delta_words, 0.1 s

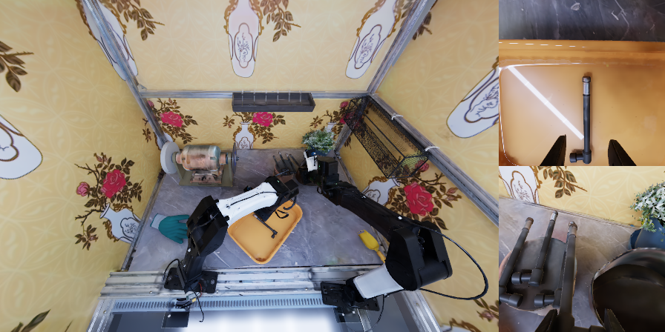R 268 608 494, -17 52 84, 96 -10 25, 36. L 57 684 305, -19 97 17, 64 0 77, 32. Camera 796, 0 77 64, 100 0 0

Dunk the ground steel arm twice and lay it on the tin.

R left 16 up 12 away 11 tipaway 5 cw 2 tipleft 5 close 36 L right 0 open 1
